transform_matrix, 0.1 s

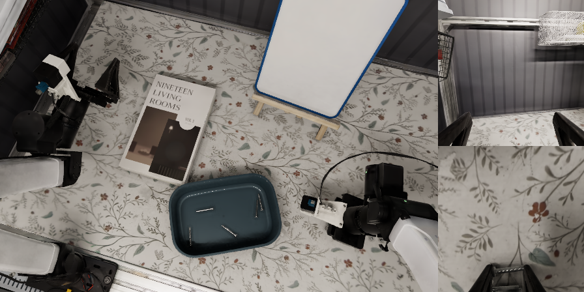R 264 -255 14, 1 17 -99, 100 -7 -1, 32. L 421 338 229, 96 -13 26, -13 -99 -2, 90. Camera 136 -5 750, 31 8 -95, 27 -96 0
right matrix: 0.072 0.997 0.007 0.264 0.983 -0.072 0.170 -0.255 0.170 -0.005 -0.985 0.014; gripper: 0.032
left matrix: -0.261 -0.128 0.957 0.421 0.011 -0.992 -0.129 0.338 0.965 -0.023 0.260 0.229; gripper: 0.090

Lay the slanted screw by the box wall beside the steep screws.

right matrix: 0.054 0.999 0.005 0.263 0.978 -0.054 0.203 -0.249 0.203 -0.006 -0.979 0.019; gripper: 0.026
left matrix: -0.262 -0.127 0.957 0.421 0.011 -0.992 -0.129 0.339 0.965 -0.024 0.261 0.230
